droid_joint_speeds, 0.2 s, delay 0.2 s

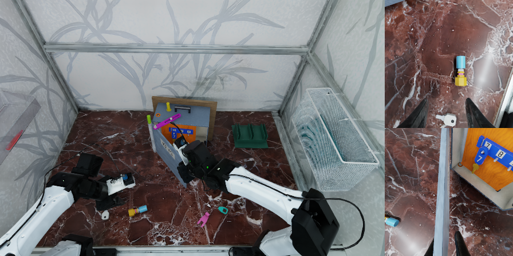R joints 47 80 57 -23 6 6, 283 -27 186, 57 44 -70, 61 -79 0, 14. L joints -10 58 40 -54 23 56, 187 203 119, 20 -43 -88, -94 -34 -5, 47. Camera -151 -43 902, 65 -2 -76, -1 -100 2

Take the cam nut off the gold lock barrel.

[0.00, 0.00, 0.00, 0.00, 0.00, 0.00, 0.85, 0.02, -0.12, -0.20, 0.06, 0.00, 0.03, 0.49]
